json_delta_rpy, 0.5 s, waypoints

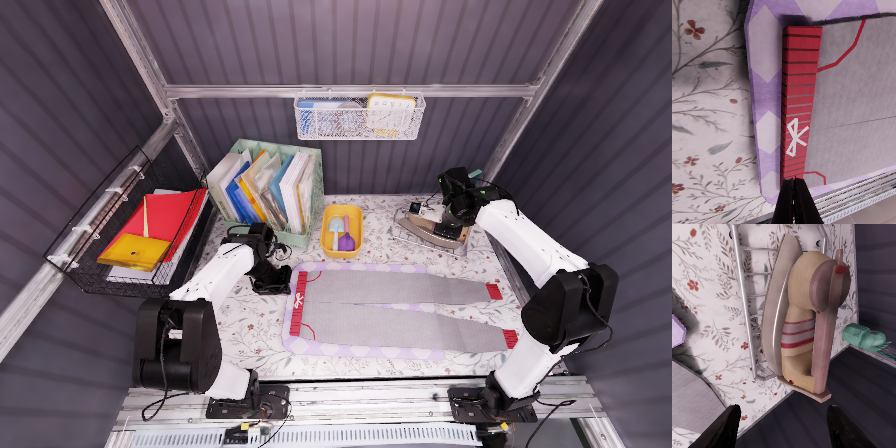R 446 -252 195, 46 -19 -87, 80 -33 50, 59. L 261 232 103, -3 -34 -94, -2 -94 34, 0. Camera -44 80 798, 63 1 -78, 1 -100 0

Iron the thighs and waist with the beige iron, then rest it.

{"right": {"position": {"x": -3.8, "y": -0.2, "z": -1.4}, "rotation": {"roll": -0.2, "pitch": 0.8, "yaw": 0.1}, "grip": 0.69}, "left": {"position": {"x": -0.1, "y": 0.5, "z": 0.0}, "rotation": {"roll": 0.1, "pitch": 0.3, "yaw": 0.2}, "grip": 0.46}}
